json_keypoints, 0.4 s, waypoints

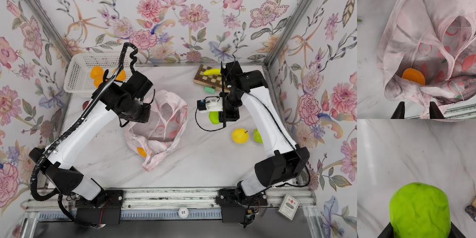R 285 -204 234, 9 15 -98, 100 -1 9, 50. L 273 108 253, 28 -8 -96, -19 -98 3, 30. Camera -89 -37 931, 46 0 -89, -1 -100 -1
{"right": {"points": [274.0, -222.4, 351.7, 250.5, -203.9, 230.3, 319.9, -204.7, 236.8]}, "left": {"points": [239.9, 117.8, 367.6, 268.3, 83.3, 253.4, 277.7, 132.6, 251.9]}}

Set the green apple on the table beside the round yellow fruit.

{"right": {"points": [293.5, -233.5, 292.9, 252.3, -224.2, 175.9, 317.8, -224.4, 171.2]}, "left": {"points": [217.3, 90.5, 372.9, 242.7, 61.7, 256.5, 250.9, 110.6, 256.8]}}
